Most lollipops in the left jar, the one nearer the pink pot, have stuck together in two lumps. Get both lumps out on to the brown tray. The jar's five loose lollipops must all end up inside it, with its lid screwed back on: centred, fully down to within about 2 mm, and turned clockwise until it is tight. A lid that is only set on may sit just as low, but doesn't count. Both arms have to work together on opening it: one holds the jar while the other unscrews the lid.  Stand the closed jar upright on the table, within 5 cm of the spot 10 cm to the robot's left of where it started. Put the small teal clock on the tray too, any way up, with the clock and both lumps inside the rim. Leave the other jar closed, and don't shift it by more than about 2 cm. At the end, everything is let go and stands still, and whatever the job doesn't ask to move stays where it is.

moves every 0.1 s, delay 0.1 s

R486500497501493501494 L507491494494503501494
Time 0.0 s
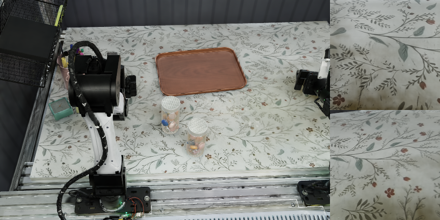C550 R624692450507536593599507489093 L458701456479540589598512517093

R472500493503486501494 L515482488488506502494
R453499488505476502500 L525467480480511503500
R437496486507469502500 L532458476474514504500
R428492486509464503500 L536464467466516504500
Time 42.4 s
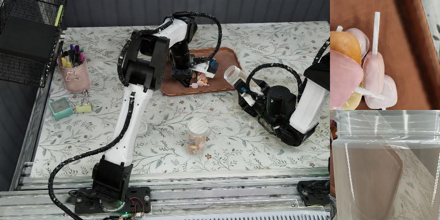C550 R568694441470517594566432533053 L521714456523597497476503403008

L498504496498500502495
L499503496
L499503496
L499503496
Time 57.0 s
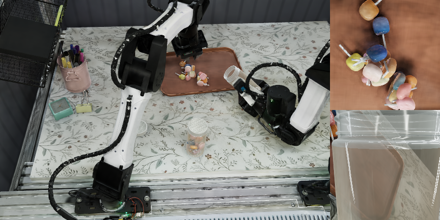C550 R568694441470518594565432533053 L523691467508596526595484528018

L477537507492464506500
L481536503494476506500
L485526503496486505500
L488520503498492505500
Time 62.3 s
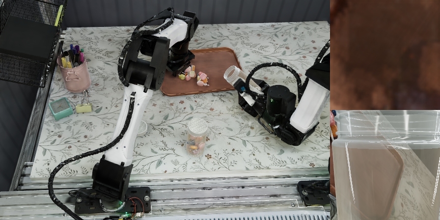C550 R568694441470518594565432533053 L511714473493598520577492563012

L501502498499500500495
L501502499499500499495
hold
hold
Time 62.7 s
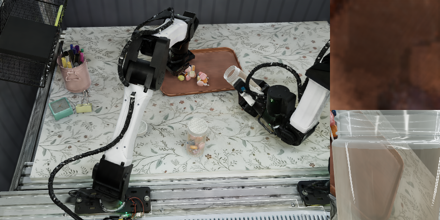C550 R568694441470518594565432533053 L511714473494598520577492563001

hold
L497499502
L494497505
L491494507
L488492509
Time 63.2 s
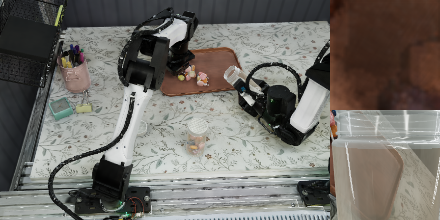C550 R568694441470518594565432533053 L511714473495598519577492563001

L489476507
L491460503
L501441496500496498500
L509429487498493495500
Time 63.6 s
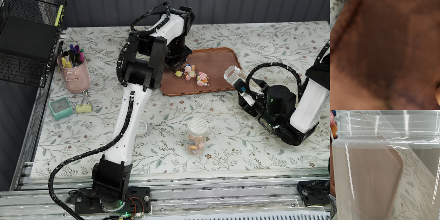C550 R568694441470518594565432533053 L510707476496598520577491563001

L523432472494485489500
L533443457489477483500
L543459444484473480500
L550461440484471478500
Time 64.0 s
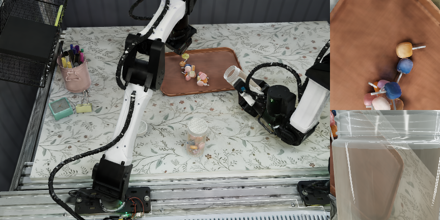C550 R568694441470518594565432533053 L515691472504598518566484573001

L550456446489473479500
L547452452494475480500
L544456461498478482500
L542464468499481484500
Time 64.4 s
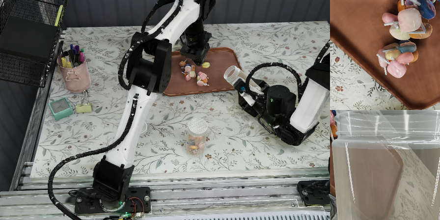C550 R568694441470518594565432533053 L530687455517598504545488588001

L535474479501485487500
L528481487502488490500
L519484493503492492500
L515484497504494494500
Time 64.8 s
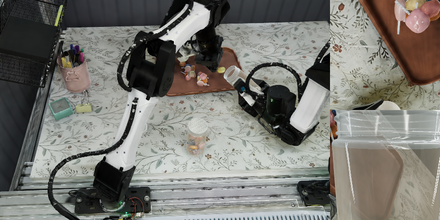C550 R568694441470518594565432533053 L540686447524597503533489594001

L513484498505496494500
L513485498505497495500
L512487497505498496500
L512486498505499496500
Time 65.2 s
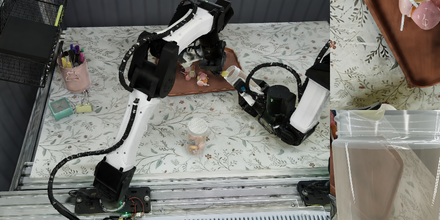C550 R568694441470518594565432533053 L543690447525597504530489595001

L509486498505499496500
L507485498504499497500
L505483498504499497500
R500496501 L505481498504499497500
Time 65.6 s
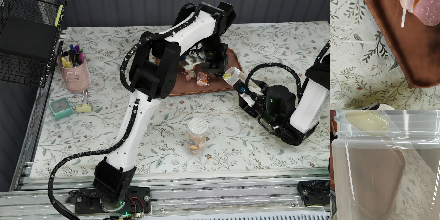C550 R569695441471519594564431534053 L545692447526596504529488595001

R500496501 L505481498504499497500
R499496500 L504481497504499497500
R499496500 L504481497504499497500
R499496500 L504481497504500497500
R499497500 L504482498504500498500
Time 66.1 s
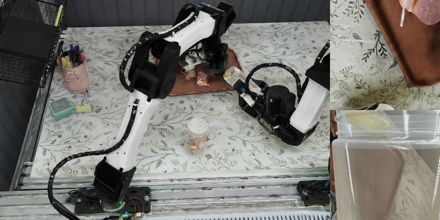C550 R569695441471518594564431533053 L545691447527596506528487595001

L503486498
R500503499 L501492499
R501506499 L501495499
R501507499 L501496499
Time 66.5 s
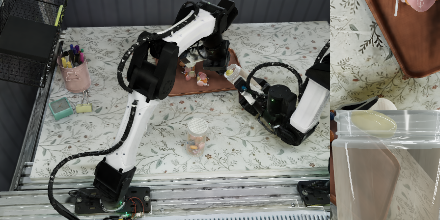C550 R568693442471515594566432531053 L546688446528596508528484595001

R501507499 L501497499
R500507499 L501497499
R500507499 L501497499
R500506499 L501497500
R501504499 L501497500
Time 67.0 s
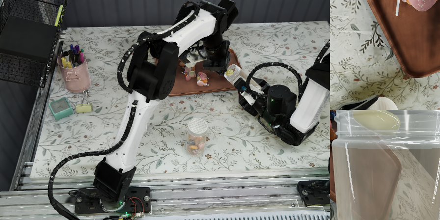C550 R568694442470516594566432533053 L546687446528596508528484595001

R501502500 L499498502
L498499503
L497499503
L498500502
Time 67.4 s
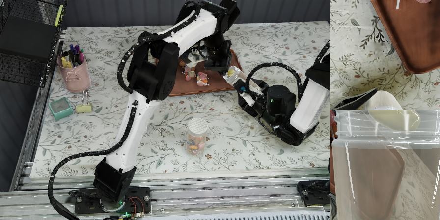C550 R568695441470518594565432534053 L547687445529595508529483594001

L498500501
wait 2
L499500501500500500512
L499501501500500500512
L499501501500500500508
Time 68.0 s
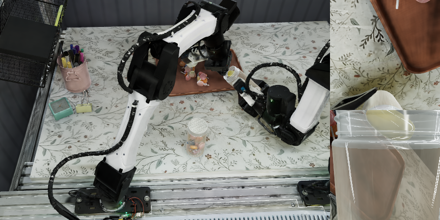C550 R568695441470518594565432534053 L547687445529595508529483594008

hold
L490491504
L481482507500502501500
L472481516504510507522
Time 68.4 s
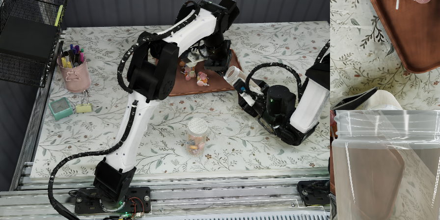C550 R568695441470518594565432534053 L546685446529595508529483594012

L466486522507518512522
L467510528511529522512
L468539533511537532500
L468558537512543539500
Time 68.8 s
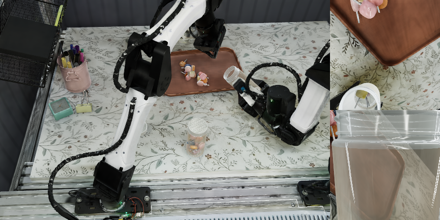C550 R568695441470518594565432534053 L539673455527595519544471585034

L468559540514546541500
L465551543516547540500
L466542549519547538500
L471546548518542534500
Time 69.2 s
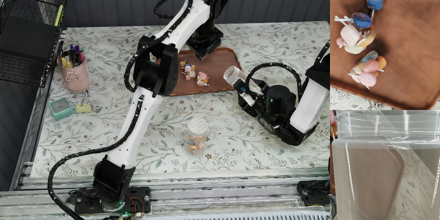C550 R568695441470518594565432534053 L532685465504596526582482554034

L475552545517538531500
L484542535514527522500
L492526529513518514500
L498506525512510507500
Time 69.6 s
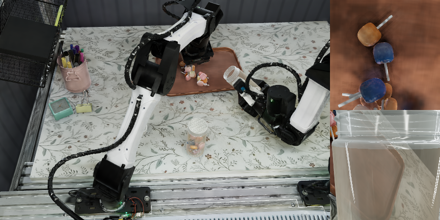C550 R568694441470518594565432534053 L525701473491593535598501521034

L499499519510506505500
L497499512507503504500
L496500508505501504500
L495501505503500504500
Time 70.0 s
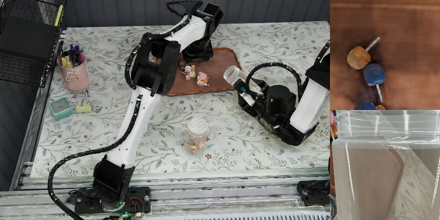C550 R568694441470518594565432534053 L526702477492590542599502515034

L495501505503500503500
L496501504502500503500
L497502502
L498500502
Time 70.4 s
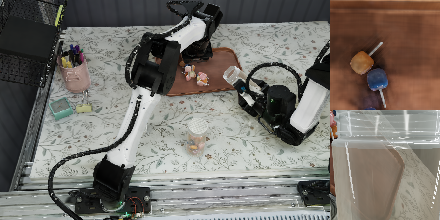C550 R568694441470518594565432534053 L525702478490589544599504514034

hold
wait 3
L496509507
L492516513500498499500
L492518515
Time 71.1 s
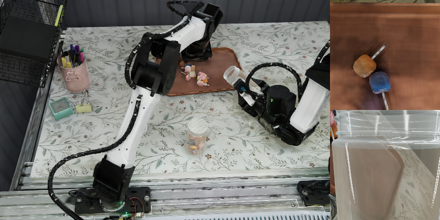C550 R568694441470518594565432534053 L524701479489589545599505515034

L496523512
L501528506
L505529502
L505530500497501501500
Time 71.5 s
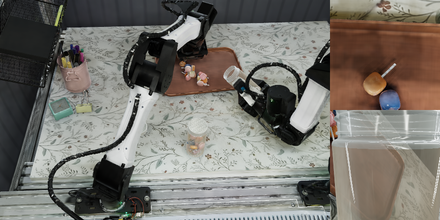C550 R568694441470518594565432534053 L521702483489588547598503517034

L504532498496501501500
L504534497495501501500
L503535496495501502500
L503535495495501502500
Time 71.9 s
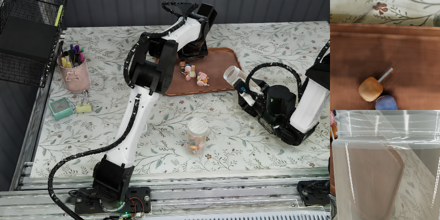C550 R568694441470518594565432534053 L522704484489587548598502517034

L502536495495501502500
L503536495495501501500
L503535496496501501500
L503532496496501501500
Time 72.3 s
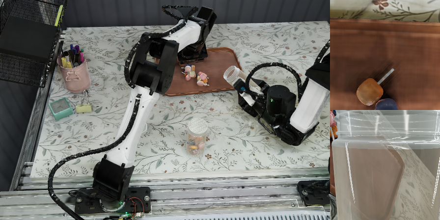C550 R568694441470518594565432534053 L522707483489587547598503517034

L503529496496501501500
L503526496496501501500
L503526495496501501500
L502526494495501502500
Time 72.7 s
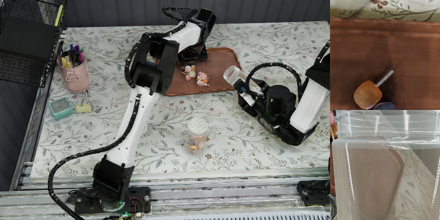C550 R568694441470518594565432534053 L522708484490587548598502517034

L502526494495501502500
L502522495496501501500
L502513496497501501500
L502504498
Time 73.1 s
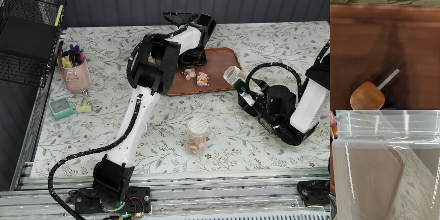C550 R568694441470518594565432534053 L521713483488588545598504517034

L501504498
L501504498
L501504498
L500504498
L500504498
L500504498
L500504498
L500504498
L500503498499500500495
L500502498499500500495
